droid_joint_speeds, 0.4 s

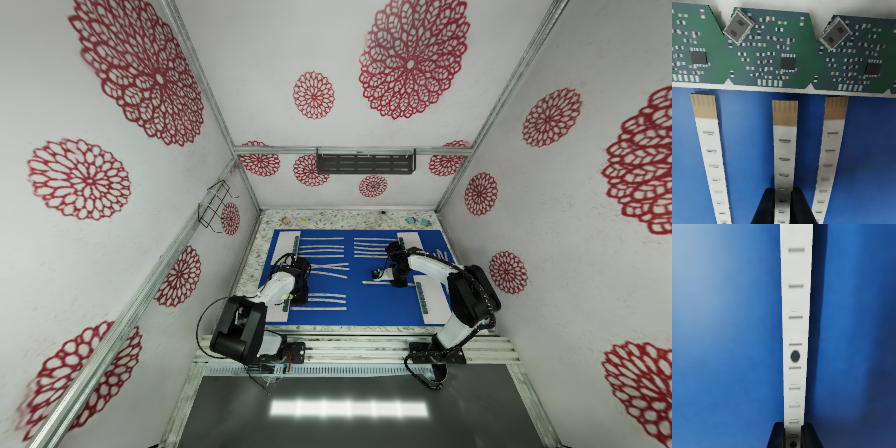R joints 23 101 61 -51 -1 -65, 275 -188 24, 1 1 -100, 100 -5 1, 8. L joints -16 82 41 -48 5 -110, 200 230 22, 1 -9 -100, 100 6 1, 9. Camera -94 83 881, 65 0 -76, 0 -100 0

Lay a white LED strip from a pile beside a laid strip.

[0.00, 0.00, 0.00, 0.00, 0.00, 0.00, 0.95, 0.00, 0.00, 0.00, 0.01, -0.01, 0.00, 0.96]
